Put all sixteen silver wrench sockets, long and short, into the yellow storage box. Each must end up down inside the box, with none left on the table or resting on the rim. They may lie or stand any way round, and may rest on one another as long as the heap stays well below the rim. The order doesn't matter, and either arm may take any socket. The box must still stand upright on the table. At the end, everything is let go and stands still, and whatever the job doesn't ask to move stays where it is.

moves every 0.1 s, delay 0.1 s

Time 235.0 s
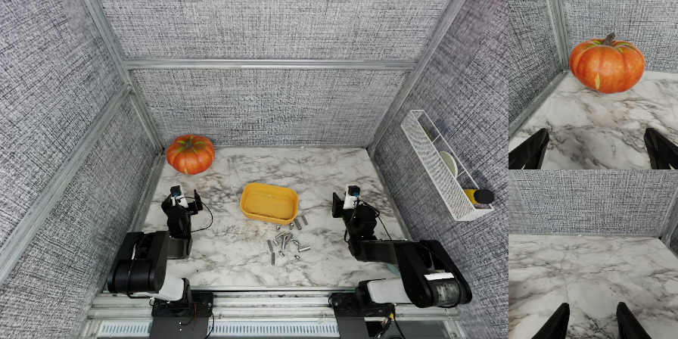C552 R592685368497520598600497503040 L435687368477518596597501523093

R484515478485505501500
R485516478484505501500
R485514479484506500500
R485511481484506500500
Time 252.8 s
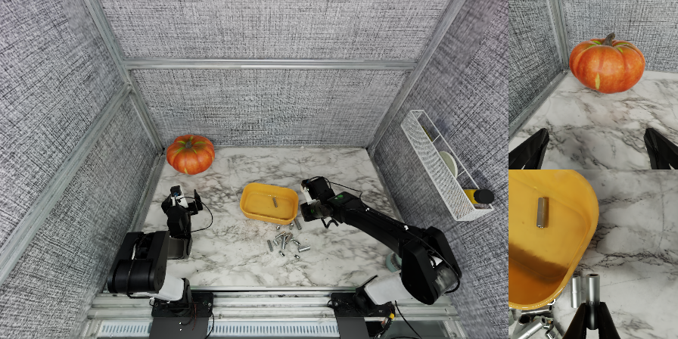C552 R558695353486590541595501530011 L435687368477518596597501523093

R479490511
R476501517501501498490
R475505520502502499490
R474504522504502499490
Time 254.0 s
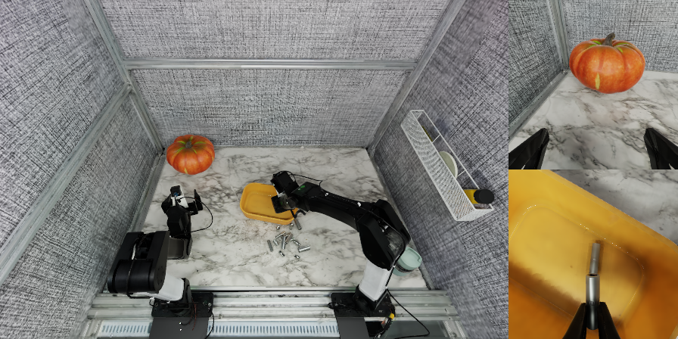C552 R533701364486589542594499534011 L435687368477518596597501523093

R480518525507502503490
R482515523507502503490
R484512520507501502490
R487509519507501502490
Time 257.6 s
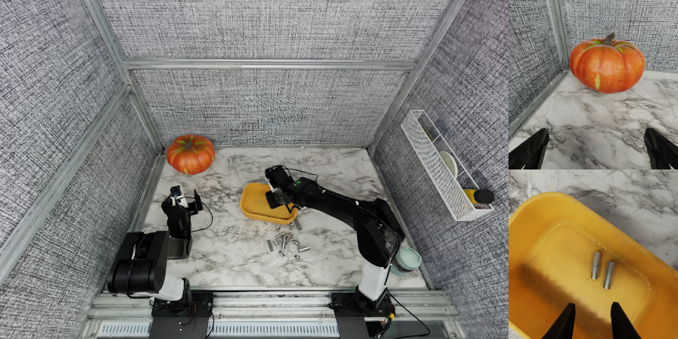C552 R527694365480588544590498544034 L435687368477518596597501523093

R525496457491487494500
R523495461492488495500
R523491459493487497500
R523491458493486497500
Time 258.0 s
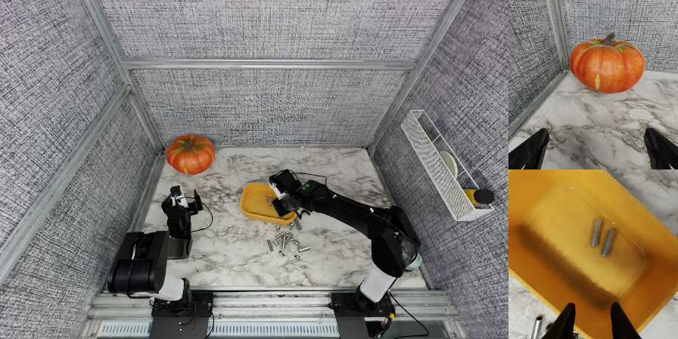C552 R533693356482591537585496552034 L435687368477518596597501523093

R523496460493488497500
R523498458493487496500
R524501456492486496500
R523503458492488496500
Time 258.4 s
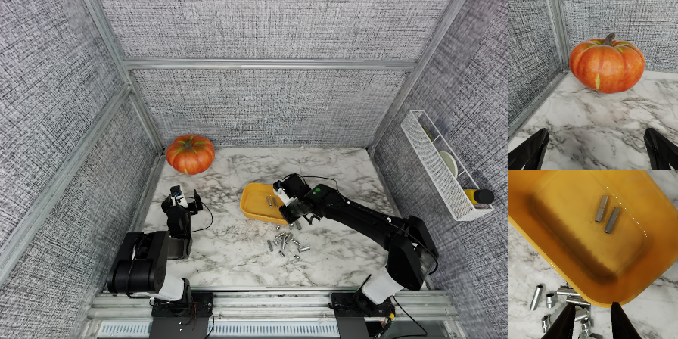C552 R539691347481593531580496560034 L435687368477518596597501523093

R523505457492487497500
R523508456493487497500
R519509461493488497500
R514514469494489498500
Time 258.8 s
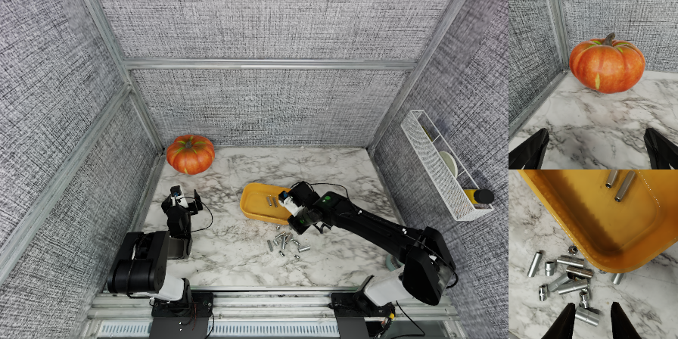C552 R545693336482595525573496568034 L435687368477518596597501523093

R509519477494490499500
R509523479494491499500
R506516483496492500500
R503512489497494501500
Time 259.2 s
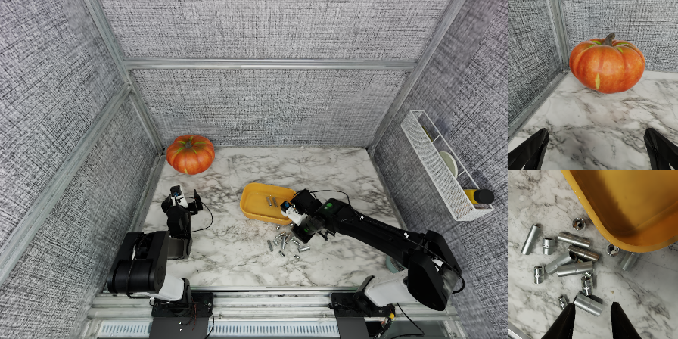C552 R549698331484597519568497573034 L435687368477518596597501523093

R501511492498494501500
R501512493498495501500
R502514492497495501500
R502515492496496500500
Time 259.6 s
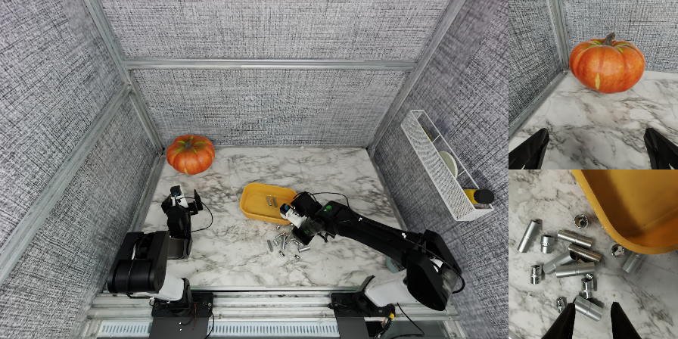C552 R548701330483597519566497575034 L435687368477518596597501523093

R502515491496496500500
R503514492496496500500
R503512491496497500500
R503509492496497501500
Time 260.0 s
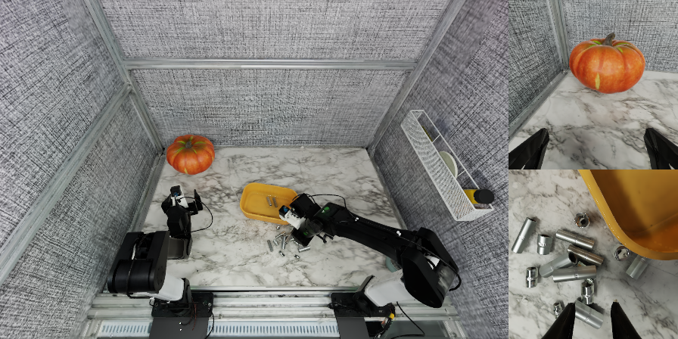C552 R548704330483597518564497577034 L435687368477518596597501523093

R504507492496498501500
R504506491496498500500
R504506490496498500500
R504506490496498500500
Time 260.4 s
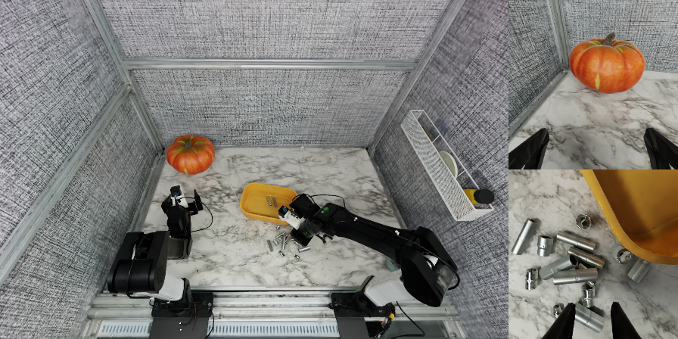C552 R548704330482597518564498577034 L435687368477518596597501523093

R505505492497498500500
R503502494
R502499497
R501498499
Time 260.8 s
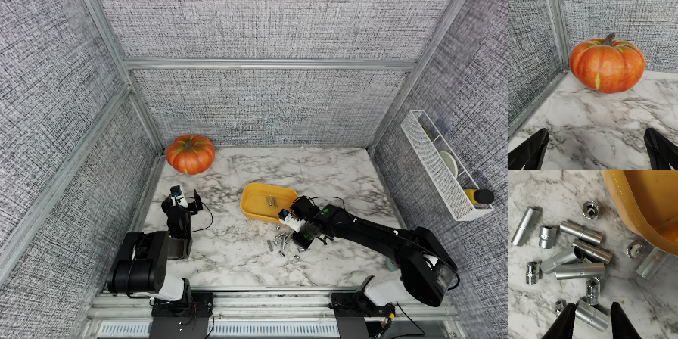C552 R548706328482597514562500579034 L435687368477518596597501523093

R501497500
R501497500
R501498500
hold
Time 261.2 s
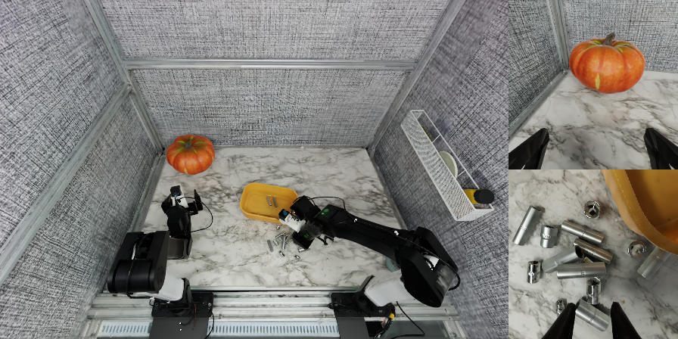C552 R548706328482597514562500579034 L435687368477518596597501523093

hold
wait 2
R501508501
R501515501
R501516502
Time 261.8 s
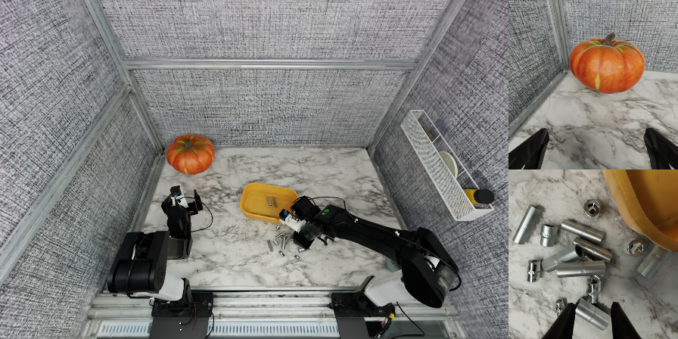C552 R549707327482597514562500579034 L435687368477518596597501523093

R498515504
R496515505
R496516504
R497516503
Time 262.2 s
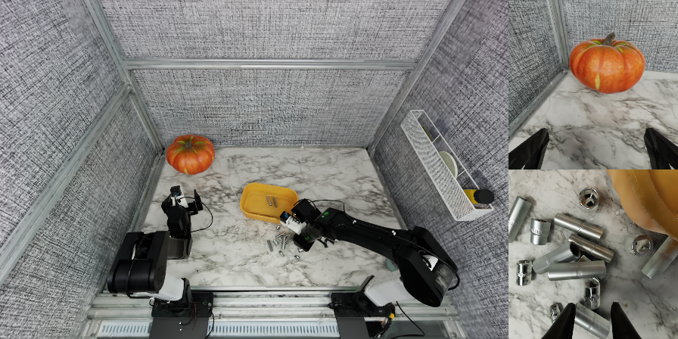C552 R550711327482597514562500578034 L435687368477518596597501523093

R496514504
R496514504
R497514503
R497512503
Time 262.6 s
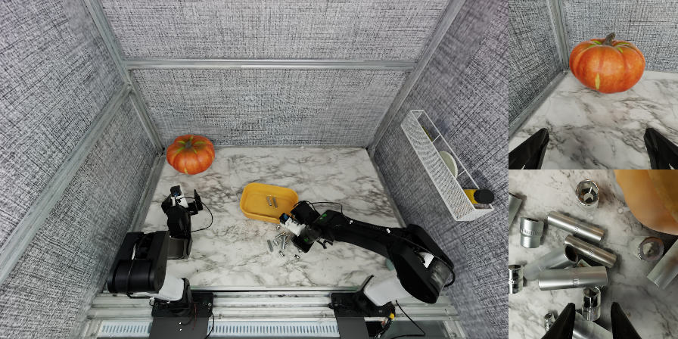C552 R550713327482597514562500578034 L435687368477518596597501523093

R497509503
R497506503
R498505502
R498506502
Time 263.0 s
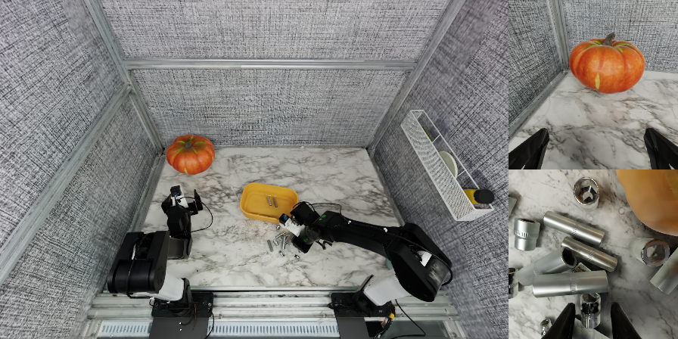C552 R549715328482597515562500578034 L435687368477518596597501523093

R498505501
R499504500
hold
hold
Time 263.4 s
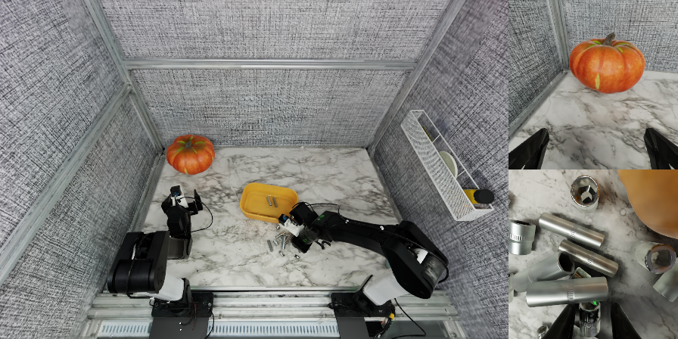C552 R549716328482597514562500578034 L435687368477518596597501523093

hold
R500500500500499500466
R500500500500500500466
R500500500500500500485
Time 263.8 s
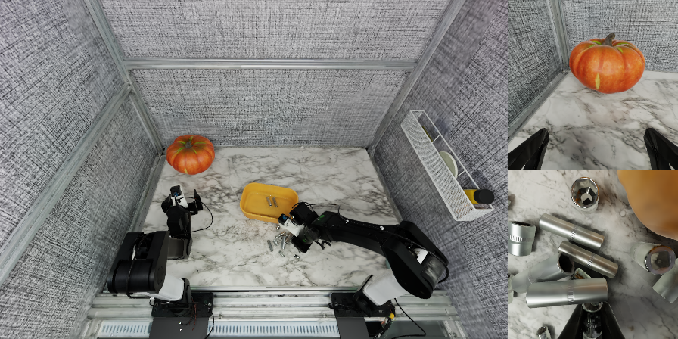C552 R549716328482597514562500579017 L435687368477518596597501523093

R500500499500500500485
R500500500500500500485
R499490503
R498481505500499500490
R495466510501496502490
R491453516503493505490
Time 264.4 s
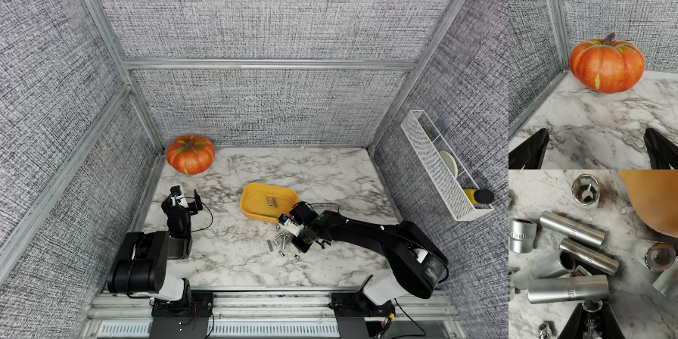C552 R549715328483598513561500579017 L435687368477518596597501523093

R488448521504490507490
R487449521503488508490
R484458523503487508490
R482466524502486507490
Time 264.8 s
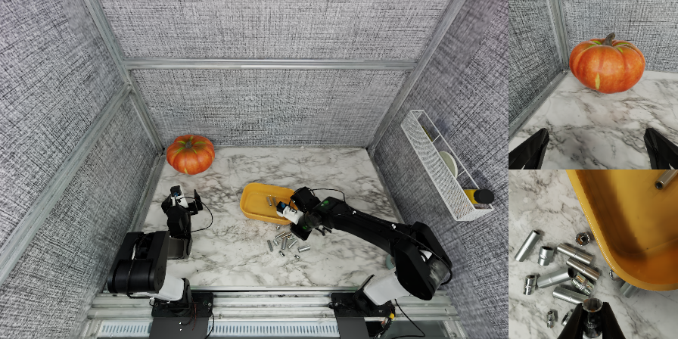C552 R544699337474595517554500584017 L435687368477518596597501523093

R479478528501485507490
R476486531501484507490
R482491522501488506490
R481495523502488507490
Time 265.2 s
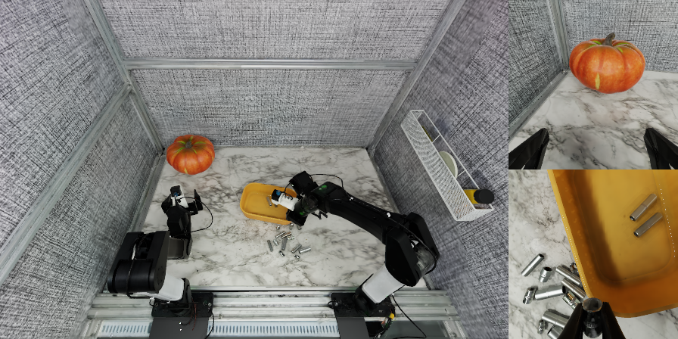C552 R539695346467593515545501589017 L435687368477518596597501523093

R478498527503487509490
R480497526503490508490
R478503529504489509490
R477507529505488510490
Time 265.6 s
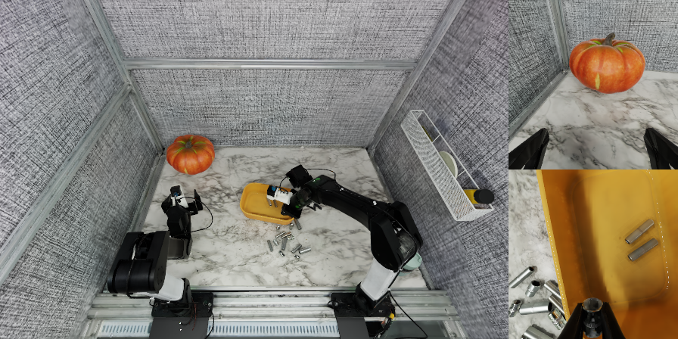C552 R535698353462592511536503593017 L435687368477518596597501523093

R479504526505490509490
R481510524505491509490
R483510520505491508490
R482510521506492509490
